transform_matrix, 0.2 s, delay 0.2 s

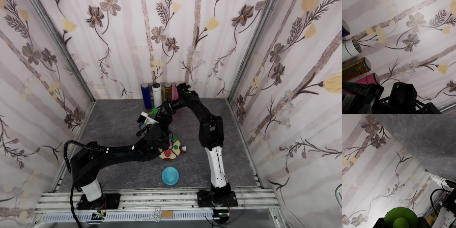R 446 -3 210, -8 92 -38, -71 -32 -63, 33. L 344 -21 332, 99 7 15, -11 -40 91, 55. Camera -141 -59 877, 64 -1 -77, -2 -100 0
right matrix: 0.700 -0.709 -0.083 0.446 -0.218 -0.322 0.921 -0.003 -0.680 -0.627 -0.380 0.210; gripper: 0.033
left matrix: -0.122 -0.112 0.986 0.344 0.916 -0.395 0.068 -0.021 0.382 0.912 0.151 0.332; gripper: 0.055

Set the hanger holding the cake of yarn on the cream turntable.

right matrix: 0.569 -0.822 0.028 0.448 -0.373 -0.228 0.899 -0.044 -0.733 -0.522 -0.436 0.246; gripper: 0.000
left matrix: -0.123 -0.190 0.974 0.381 0.913 -0.407 0.036 -0.069 0.389 0.894 0.223 0.325; gripper: 0.054
